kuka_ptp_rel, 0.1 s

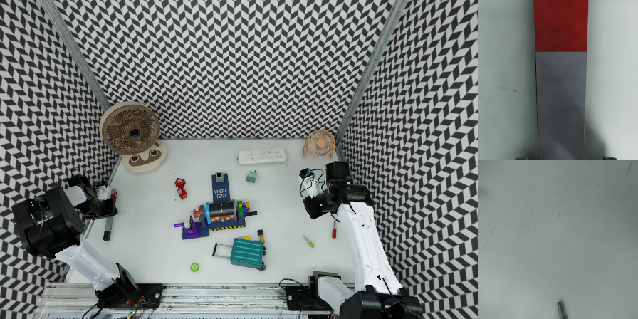R joints -6 64 59 -62 -13 -28, 249 -289 185, 38 18 -91, 43 -90 0, 16. L joints 35 104 57 -28 5 21, 299 493 16, 25 5 -97, 22 -97 0, 37. Camera -114 -60 871, 64 1 -77, 1 -100 -1

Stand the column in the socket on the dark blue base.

L: GRIP(4.4)
